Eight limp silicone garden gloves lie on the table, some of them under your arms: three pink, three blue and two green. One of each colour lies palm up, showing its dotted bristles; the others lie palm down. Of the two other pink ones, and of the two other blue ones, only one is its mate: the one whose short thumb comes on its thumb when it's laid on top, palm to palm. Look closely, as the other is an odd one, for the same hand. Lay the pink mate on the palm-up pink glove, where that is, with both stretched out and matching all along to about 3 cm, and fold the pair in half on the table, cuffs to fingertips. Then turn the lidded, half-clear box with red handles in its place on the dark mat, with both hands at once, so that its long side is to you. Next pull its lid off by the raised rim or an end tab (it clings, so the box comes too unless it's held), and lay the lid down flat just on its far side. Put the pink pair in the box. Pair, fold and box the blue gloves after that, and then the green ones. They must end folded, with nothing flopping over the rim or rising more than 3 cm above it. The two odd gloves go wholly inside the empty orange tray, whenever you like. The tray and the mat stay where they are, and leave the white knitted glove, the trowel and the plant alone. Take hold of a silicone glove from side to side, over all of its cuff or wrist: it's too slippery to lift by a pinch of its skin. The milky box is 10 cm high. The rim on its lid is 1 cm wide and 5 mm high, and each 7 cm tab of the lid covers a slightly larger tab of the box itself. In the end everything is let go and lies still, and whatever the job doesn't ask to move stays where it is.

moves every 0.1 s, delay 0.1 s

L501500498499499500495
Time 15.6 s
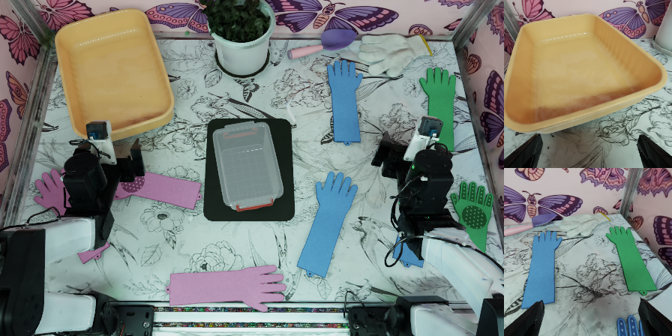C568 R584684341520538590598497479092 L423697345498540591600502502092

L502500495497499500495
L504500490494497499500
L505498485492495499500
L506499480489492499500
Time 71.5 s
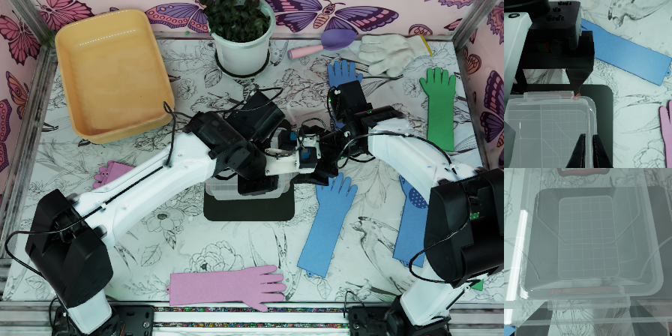C568 R523698332439579499499501600083 L511683315545589501502500400009

R491494496498498506500 L499503499
R490493495499497508500 L499502499
R490493495499497508500
R493492496499497507500
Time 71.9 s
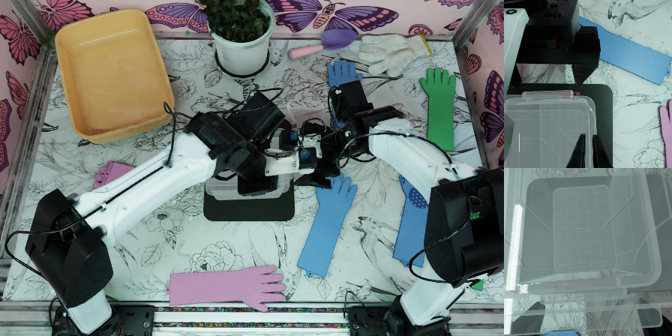C568 R524699332440580499500501600091 L511684315545589501502500400009

R498491497499497506500
R509489499500498505500
R520487500500498504500
R530483501501498503500
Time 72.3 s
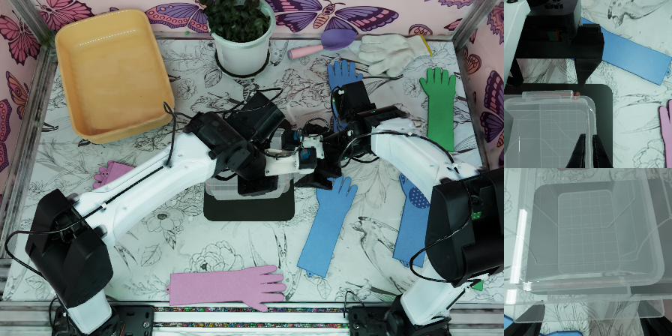C568 R526699332438578498501504600091 L511684315545589501502500400009

R535478500502497503500
R527477500503496503500
R527475499503495503500 L499501504
R529473497503494503500 L498501508499499500492
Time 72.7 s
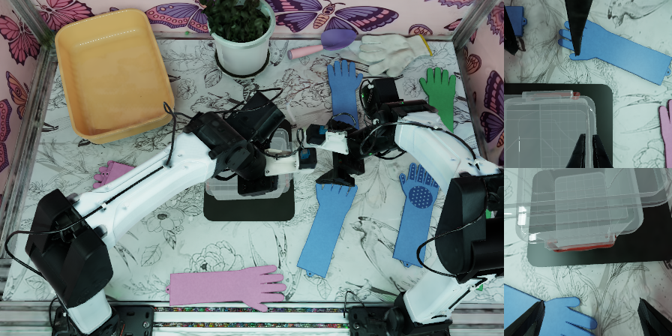C568 R538697333438578498502504600091 L511684315545589501502500400009

R528474497503495503500 L498501510
R532475496503495503500 L496501522499498500492
R532476495502495503500 L495501534499497501492
R524478495501495503500 L494501544500496500492
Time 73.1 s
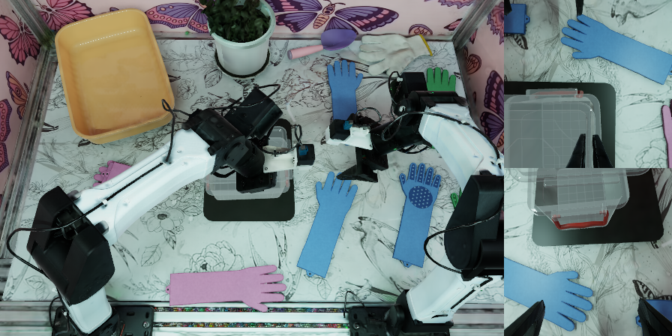C568 R550691334438578499501502600091 L510684320545589501504499400009

R516483495501495503500 L492501546499496501492
R507489493499495503500 L492501536
R501493493499496503500 L492501535499498500492
R498494495499497503500 L491502535499498500492
